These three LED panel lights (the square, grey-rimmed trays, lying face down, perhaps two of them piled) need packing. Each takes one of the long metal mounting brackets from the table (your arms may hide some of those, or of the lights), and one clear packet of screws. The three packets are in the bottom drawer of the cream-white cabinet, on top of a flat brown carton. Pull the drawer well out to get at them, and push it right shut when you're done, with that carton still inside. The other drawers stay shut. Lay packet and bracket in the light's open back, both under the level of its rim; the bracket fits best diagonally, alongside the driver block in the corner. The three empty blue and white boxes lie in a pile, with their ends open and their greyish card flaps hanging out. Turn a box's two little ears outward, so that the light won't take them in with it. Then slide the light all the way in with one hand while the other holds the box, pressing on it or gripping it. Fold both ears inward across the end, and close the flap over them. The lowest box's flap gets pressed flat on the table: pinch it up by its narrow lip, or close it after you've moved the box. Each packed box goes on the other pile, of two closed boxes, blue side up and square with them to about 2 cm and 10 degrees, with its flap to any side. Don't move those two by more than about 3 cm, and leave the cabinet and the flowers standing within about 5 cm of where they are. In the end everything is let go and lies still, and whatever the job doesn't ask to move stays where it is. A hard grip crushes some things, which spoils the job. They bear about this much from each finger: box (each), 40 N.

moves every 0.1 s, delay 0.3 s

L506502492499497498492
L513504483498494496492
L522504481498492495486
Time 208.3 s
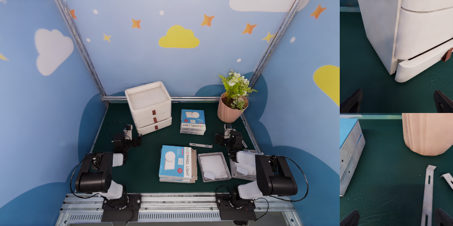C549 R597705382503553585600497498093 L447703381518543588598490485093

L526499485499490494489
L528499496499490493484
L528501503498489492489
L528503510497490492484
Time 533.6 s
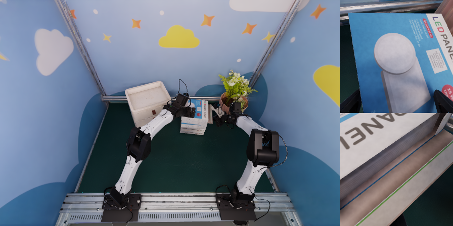C549 R580693409448565556575503566000 L538679412548566557587473459093

R492471518519495502500 L499501498
R490475512516494502500 L499501498
R486482505511493503500
R483486499507492504500
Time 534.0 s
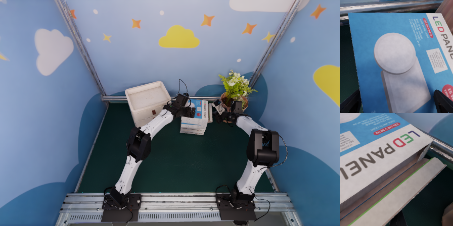C549 R580686417448554566574490566000 L538679412548566557587473459093

R482492494503491505500 L499501499
R482496490501491505500
R485497491500493504500
R487498493500494503500
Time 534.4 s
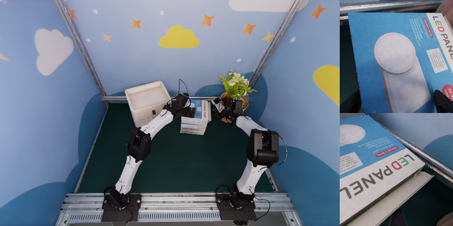C549 R577682418444548568572487568000 L538679412548566557587473459093

R486498492500494503500 L504499496499502499500
R486497492500493504500 L508498494499503498500
R486497491500493504500 L510497493499504497500
R486496492500493504500 L512496492499505496500
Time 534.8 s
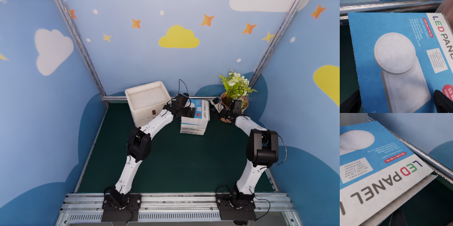C549 R574682418441546566570488571000 L538679412548566557587473459093

R486496492501494504500 L515495491499506496500
R485494491501493504500 L517494490499507495500
R483493491501492505500 L519493488499508494500
R482493491501492505500 L520493488499508494500
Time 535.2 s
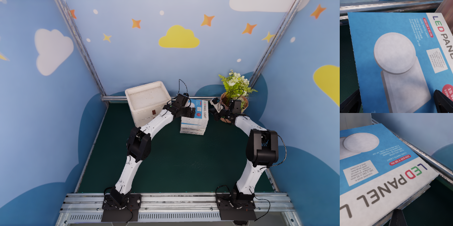C549 R573681417439546565569488572000 L538679412548566557587473458093

R482493490501492505500 L521493488499508494500
R481493490502491505500 L522492487499509494500
R481493490502491505500 L521492487499509494500
R481493490502491505500 L521492487499509494500
R481493490502491505500 L521492488499509494500
R481493490502491505500 L521492487499509494500
R482493490502491505500 L521492487500509494500
R483493490501492504500 L521492488500508494500
R483493490501492504500 L521492488500508494500
R483493490501492504500 L521492488500508494500
R487495492501494503490 L515494491500506495500
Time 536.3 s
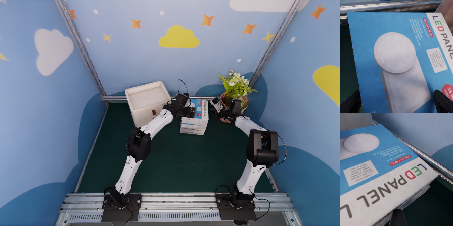C549 R573681417439545565569488572000 L538679412548566557587473458093

R492497495500496502500 L509496494500504497500
R496498497500497501500 L502497498500502498500
R501500499500499500500 L496499501500500500500
R508498497 L495494508504496501500
R515497495 L493489515508493501500
R516493490 L493487514508493501500
R516489486 L494484512507494501500
R516482476 L493474508505495502500
R517474467499502499500 L491464504503495502500
R519472460499503498514 L492454503505495501500
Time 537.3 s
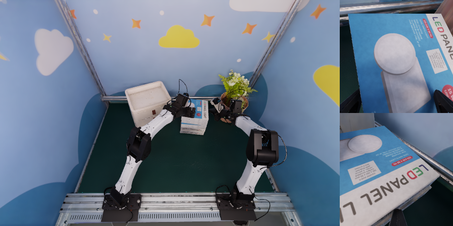C549 R573681416436544563566490574000 L538679412548566558587474459093

R520475458499503498510 L492457502505495501500
R522488457498503498527 L489473493503495502500
R524498457497503498518 L486482486501494503500
R524504457496502498531 L480488477501493504500
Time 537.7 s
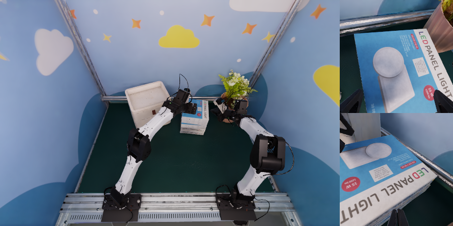C549 R575670407436542564566488574012 L539664411550562561586473457093

R523505457496502498522 L477477472503493502500
R521503456497502498533 L473467472506493499500
R520503455497502499522 L472461477509492497500
R519503456498501499532 L470466480509492497500
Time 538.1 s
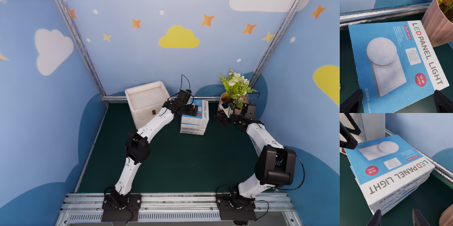C549 R580669395437542565567488573050 L538667402547568556587475457093

R519504456497501499522 L469472481508492497500
R514506468497501499511 L476479492507492498500
R508507478496501499500 L478480493507492498500
R505508487496501499500 L479481495507493498500
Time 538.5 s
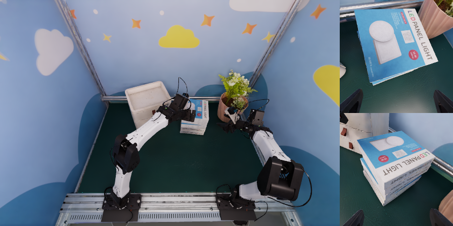C549 R585667384437542566567487573092 L532661390548567557586475456093

R506509490496501499500 L477483491506493499500
R506508491496502499500 L481480498506493499500
R506507492497502499500 L483478500507493498500
R505506493497502499500 L484482501506493499500
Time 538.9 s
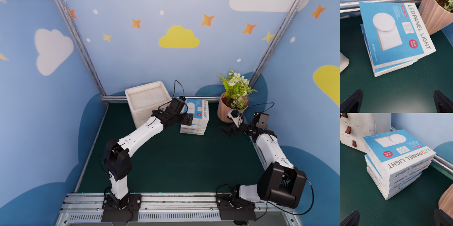C549 R586667380437542565567487573092 L527661383548567557587475457093

R505503495 L483486499505493499500
R504501498 L483485500505493499500
R503501500 L483485501506493499500
R502501501 L484484502506493499500
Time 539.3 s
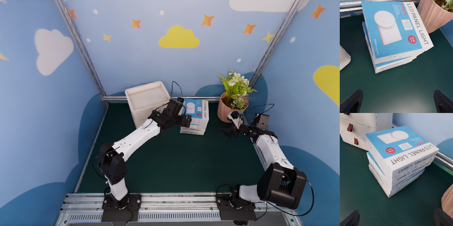C549 R587668378437544564567489573092 L526659380549566558586475456093

R502501501 L485485502506493499500
R502501501 L486484503506493499500
L487485506506492499500
L488485508506492499500
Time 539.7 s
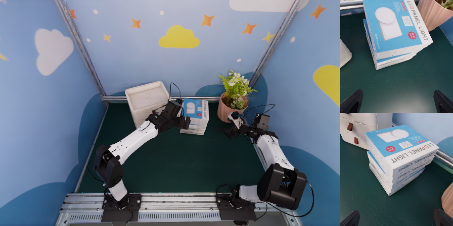C549 R587669378438545564567489573092 L524659377549565558586475456093

L488486509505492499500
L488487509505493499500
L488487509505493500500
L488487509505493500500
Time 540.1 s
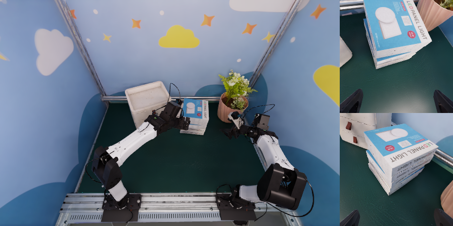C549 R588669378438545564568489573092 L523658377549565558586475456093

L489488509505494499500
L492490507504495499500
L496494505502497500500
L498499503
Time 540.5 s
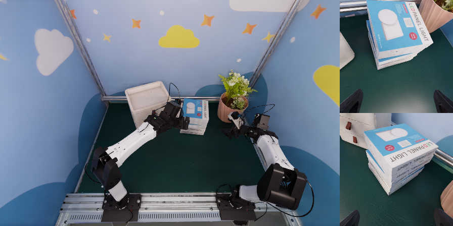C549 R588669378438545564568489573092 L522656377547564561588476458093

L499502502
L500502501
hold
hold
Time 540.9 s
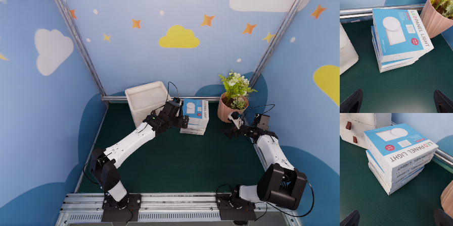C549 R588669378438545565568489573092 L521654378545562564589476460093

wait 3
L500502501
L501503501
L501503501
L501502500
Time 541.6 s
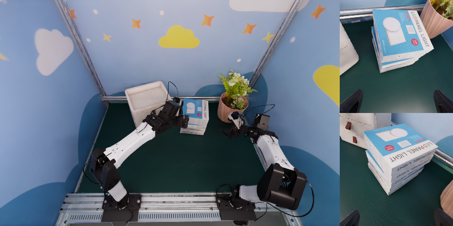C549 R588669378438545565568488573092 L521654378545562564589476460093

hold
hold
hold
hold
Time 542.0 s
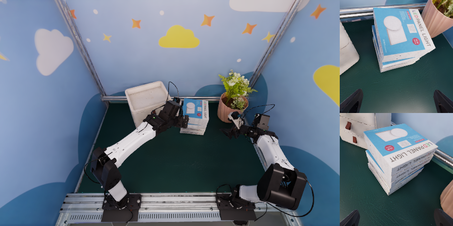C549 R588669378438545565568488573092 L521655378545563564589477461093

hold
hold
hold
hold
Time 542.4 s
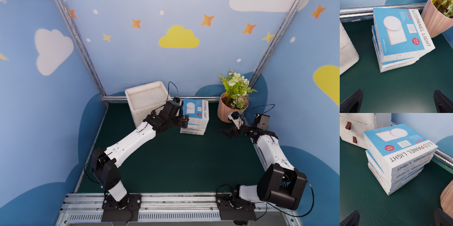C549 R588669378438545565568488573092 L521655378545563564589476460093

hold
hold
hold
hold
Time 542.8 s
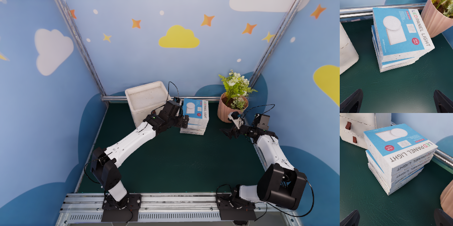C549 R588669378438545565568488573092 L521655378545563564589476460093

hold
hold
hold
hold
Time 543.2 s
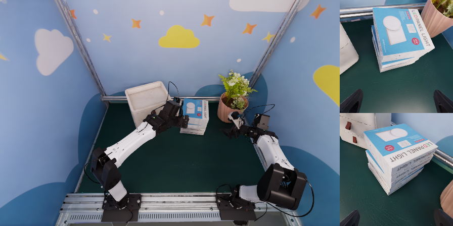C549 R588669378438545565568488573092 L521655378545563564589476460093

done
